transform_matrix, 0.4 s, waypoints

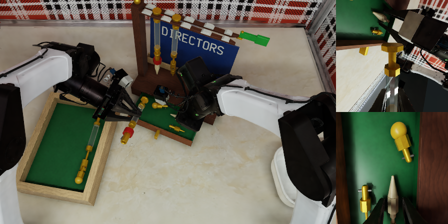R 364 -75 26, 21 26 -94, 90 -43 9, 24. L 323 58 125, -32 -85 -42, 15 -49 86, 14. Camera -6 0 755, 47 -4 -88, -2 -100 3
right matrix: 0.379 0.901 0.212 0.364 0.867 -0.426 0.258 -0.075 0.323 0.086 -0.942 0.026; gripper: 0.024
left matrix: 0.936 0.149 -0.319 0.323 -0.212 -0.487 -0.848 0.058 -0.282 0.861 -0.424 0.125; gripper: 0.014

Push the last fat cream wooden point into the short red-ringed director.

right matrix: 0.380 0.901 0.210 0.363 0.868 -0.426 0.257 -0.076 0.321 0.085 -0.943 0.025; gripper: 0.019
left matrix: 0.936 0.148 -0.319 0.323 -0.211 -0.488 -0.847 0.058 -0.281 0.860 -0.426 0.125; gripper: 0.000
